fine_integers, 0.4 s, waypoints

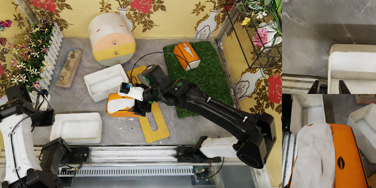R 181 9 212, 5 71 -70, 100 -8 0, 78. L 136 365 136, 22 4 -98, 6 -100 -3, 27. Camera -103 -20 846, 46 -2 -89, -1 -100 2
18146,915,21244,-18309,-16868,-7672,7811,13552,36455,13639,-30870,-804,-3382,2666

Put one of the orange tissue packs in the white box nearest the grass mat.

18147,914,21243,-18309,-16868,-7672,5788,13890,37095,14114,-30989,-508,-4005,2614
